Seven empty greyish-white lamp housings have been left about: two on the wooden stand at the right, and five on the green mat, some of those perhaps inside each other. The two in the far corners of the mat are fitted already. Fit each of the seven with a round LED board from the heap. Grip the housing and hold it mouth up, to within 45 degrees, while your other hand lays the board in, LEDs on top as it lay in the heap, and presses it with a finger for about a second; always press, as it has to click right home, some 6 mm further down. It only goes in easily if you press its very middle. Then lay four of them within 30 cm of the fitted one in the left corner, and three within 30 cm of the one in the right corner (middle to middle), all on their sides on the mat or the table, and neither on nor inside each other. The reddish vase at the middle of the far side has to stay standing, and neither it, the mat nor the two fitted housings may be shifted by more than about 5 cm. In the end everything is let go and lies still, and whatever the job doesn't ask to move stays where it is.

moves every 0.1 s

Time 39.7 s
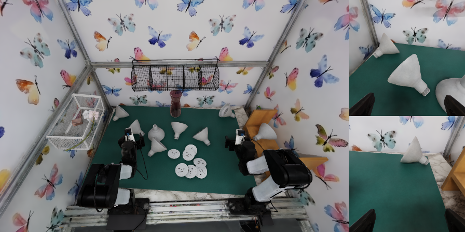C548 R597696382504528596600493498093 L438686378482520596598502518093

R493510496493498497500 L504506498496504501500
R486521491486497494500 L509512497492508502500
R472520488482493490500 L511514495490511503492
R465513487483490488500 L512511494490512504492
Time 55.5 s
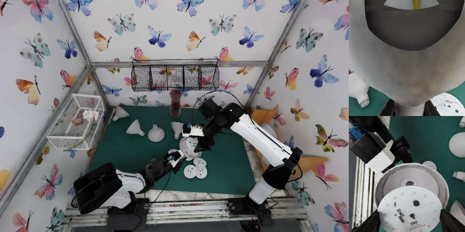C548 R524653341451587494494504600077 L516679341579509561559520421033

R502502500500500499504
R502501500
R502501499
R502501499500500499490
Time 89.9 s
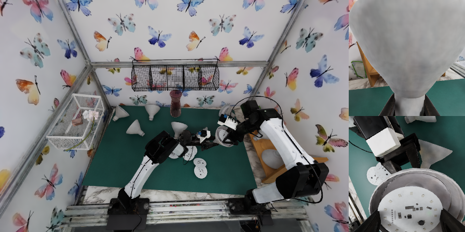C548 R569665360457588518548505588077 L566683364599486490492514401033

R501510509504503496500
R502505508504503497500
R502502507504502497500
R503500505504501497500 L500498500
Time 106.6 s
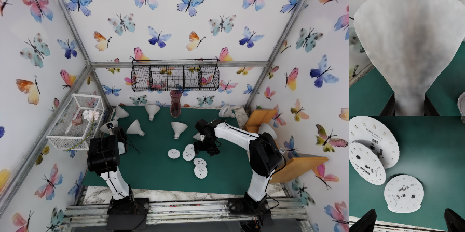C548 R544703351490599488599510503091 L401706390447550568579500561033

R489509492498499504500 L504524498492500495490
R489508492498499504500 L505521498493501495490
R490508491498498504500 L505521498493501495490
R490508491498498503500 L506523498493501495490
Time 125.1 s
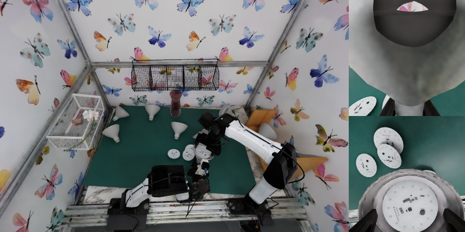C548 R541680346480598498588517457088 L536696344514502599596526486034

R499502499
hold
hold
hold
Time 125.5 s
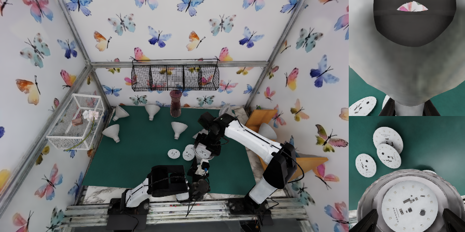C548 R541680346480598497588517456087 L536696344514502599596526486034

R501497501
R503493502
R503491502495499502500
R504488503491498505500
R504486504488496507500
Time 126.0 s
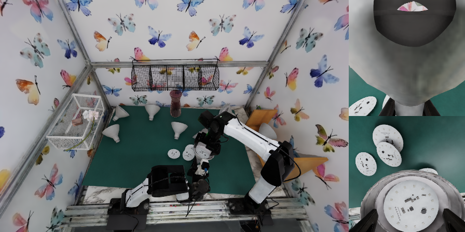C548 R541680347478597492588516455087 L536696344514502599596526486034

R505487501486495508500
R503489497489495506460
R501491494493495505460
R501491494497496503460
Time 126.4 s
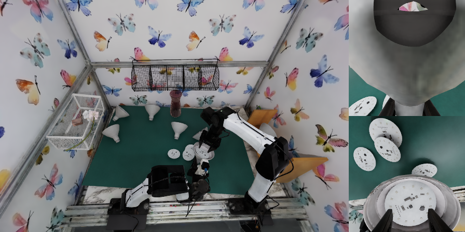C548 R541679348474595481588515455043 L536696344514502599595526486034

R501491497499497503460
R501492499500498502462
R501492500501498502482
R501493501
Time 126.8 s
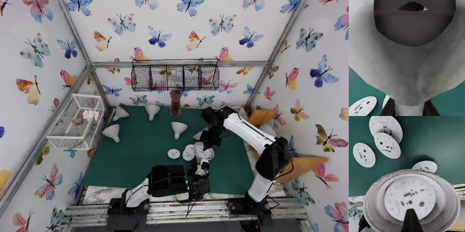C548 R541678347473594480588516456000 L536696344514502599595526486034

R502496501
R501497500
R500501499
R498504499
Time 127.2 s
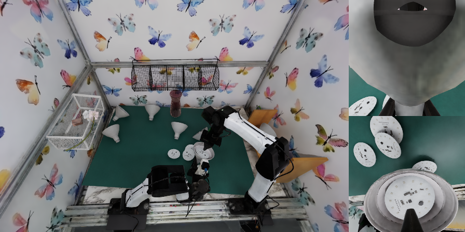C548 R541677347473594480589517457000 L536696344514502599595526486034

R497507498
R497509497
R497511497
R496510497
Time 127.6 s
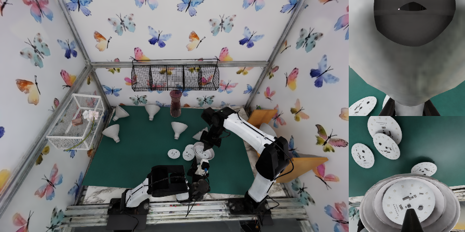C548 R541679347473594479589516457000 L536696344514502599595526486034

R496507498
R496505497
R497502498
R498502497
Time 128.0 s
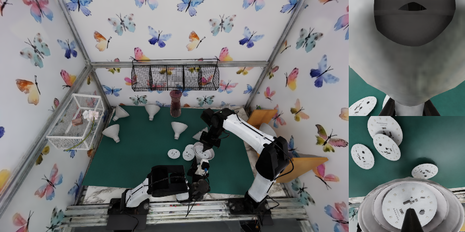C548 R541681347473594480589517457000 L536696344514502599595526486034

R498501497
R498501497
R498501497
R499500498
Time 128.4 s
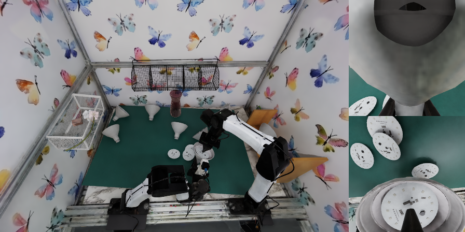C548 R541681346472594480589517457000 L536696344514502599595526486034

hold
hold
hold
hold
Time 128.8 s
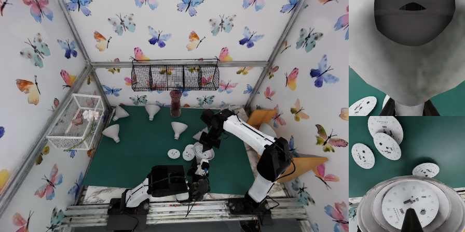C548 R540681346472594481588517457000 L536696344514502599595526486034

hold
R500502499
R500503499
R499504499
R499504499
R498504500
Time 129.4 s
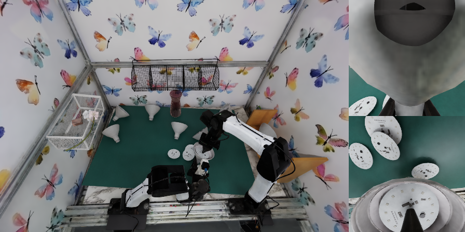C548 R540682346472594480589517457000 L536696344514502599595526486034

R498504500
R498502500
R499502500
R499503500 L502497500
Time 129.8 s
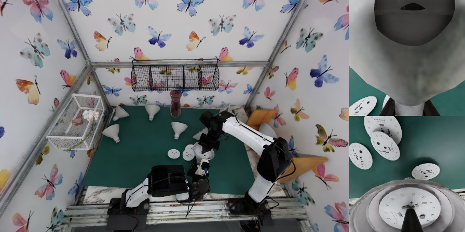C548 R540683345472594480588517457000 L536696344514502599595527486034

R499504499499500499500 L503495501500500498490
R499506497498499499500 L505490501500501495490
R499507496497499499500 L506486501501501493490
R500507497497500499500 L506485500501501493490
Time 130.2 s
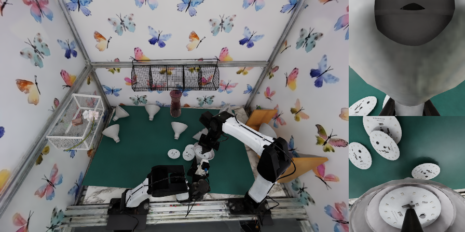C548 R540684345472594480589517457000 L536696344515502599595527485034

R500508496496499498500 L507482500501501491490
R500508495496499498500 L508480501501501490490
R500509494495499498500 L509477501501501488490
R500510494495499498500 L509475501501502488490
R500512493494499497500 L510472501501502486490
R500513492494499497500 L511470501502502485490
R500513492494499497500 L512469501502502485490
R500513492494499497500 L511469501502502485490
R500513492494499497500 L511469501502502485490
R500513492494499497500 L511469501502502485490
R500513492494499497500 L511469501502502485490
R500513492494499497500 L511469501502502485490
R500513492494498497500 L511470501502502485490
R500513492494498497500 L511470501502502485490
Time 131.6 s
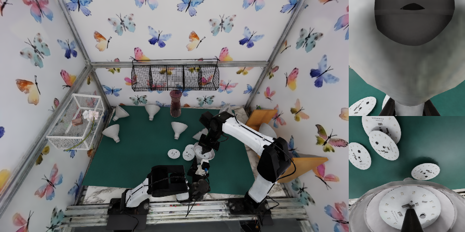C548 R540684345473594480589517457000 L537696344515502599595526485034

R499513492494498497500 L511471501501502485490
R499514492493498497500 L510472501501502485490
R498516492493498497500 L509474501501502486490
R499517492493498497500 L509475500501502486490
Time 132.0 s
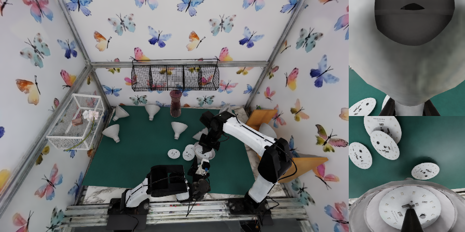C548 R540683345472594481588517457000 L537695344515502599595526485034

R498518492493498497500 L509476501501502487490
R498518492493498497500 L509477501501502487490
R498519492492498497500 L509478500501502487490
R498520492492498497500 L509478500501502488490
R498520492492498497500 L509478500501502488490
R499513497495499498500 L503493500500501495490
R499506502498500499500 L498507499499499502490
R499505503499500500500 L497509499499499503490
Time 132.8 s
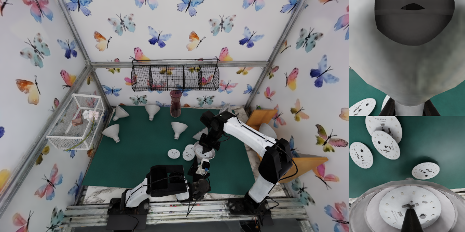C548 R540682345472594482588518457000 L537694344515502599596525485034

R501501501497500499500 L497508499499499503490
R504497499496499498500 L496508499499499503490
R506489500496498498500 L496510499499499504490
R508483502496498498500 L495514498499500505490
